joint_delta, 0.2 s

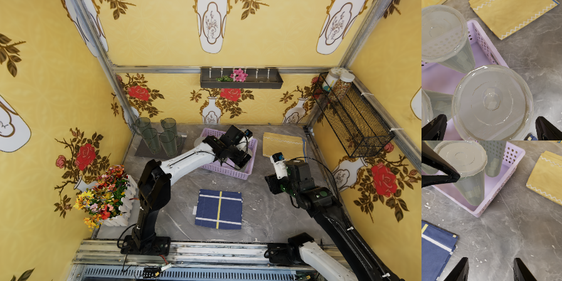R joints 20 49 46 -42 -1 1, 252 -214 197, 65 25 -72, 35 -94 -1, 46. L joints -47 116 104 -38 0 1, 375 -87 182, 44 -46 -77, -73 -69 -1, 89. Camera -120 16 883, 63 4 -78, 6 -100 -1

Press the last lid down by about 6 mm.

R500500500500500500499 L500501518485500500501
